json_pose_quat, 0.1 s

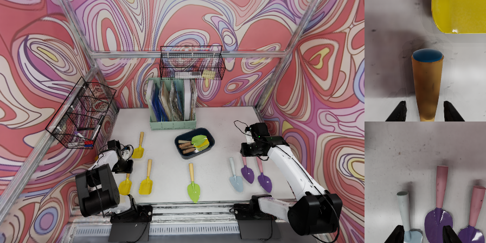R 262 -295 152, 36 -1 -93, 0 -100 1, 40. L 221 371 27, 12 -3 -99, -2 -100 3, 39. Camera -127 55 880, 64 -1 -77, -2 -100 0
{"right": {"position": [0.262, -0.295, 0.152], "rotation": [0.004, 0.983, -0.002, 0.181], "gripper": 0.040}, "left": {"position": [0.221, 0.371, 0.027], "rotation": [0.015, 0.998, -0.008, 0.059], "gripper": 0.039}}

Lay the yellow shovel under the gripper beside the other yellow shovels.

{"right": {"position": [0.261, -0.295, 0.151], "rotation": [0.004, 0.984, -0.002, 0.180]}, "left": {"position": [0.226, 0.375, 0.086], "rotation": [0.002, 0.998, -0.009, 0.068]}}
